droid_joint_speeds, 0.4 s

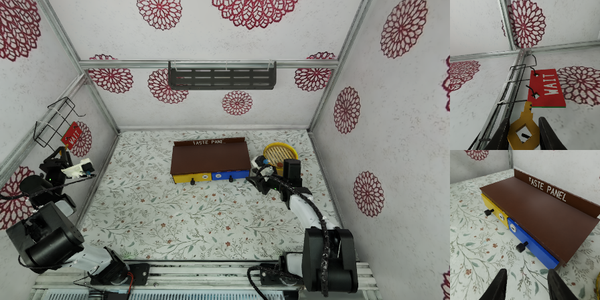R joints -2 74 37 -2 -48 -29, 329 -187 172, 56 72 -40, 79 -61 1, 41. L joints 46 85 37 58 37 93, 356 531 289, 98 14 15, 13 16 -98, 31. Camera -139 -87 894, 64 1 -77, 0 -100 -1

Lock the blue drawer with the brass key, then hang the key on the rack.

[0.00, 0.00, 0.00, 0.00, 0.00, 0.00, 0.55, 0.06, 0.06, 0.06, 0.01, 0.06, -0.01, 0.80]
